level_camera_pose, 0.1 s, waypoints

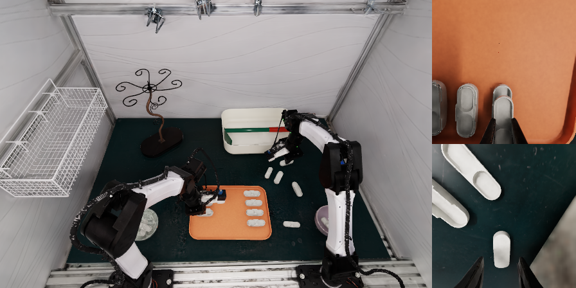R 318 816 614, -1 100 7, -32 -7 95, 38. L -44 821 370, 33 94 -2, 6 -4 -100, 18. Camera 865, 1 76 65, 100 -1 0
R579704403499600507468493595038 L489705343533594498506496400018

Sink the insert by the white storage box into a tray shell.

R580707404497600507467492594039 L490705343537593499501498400012
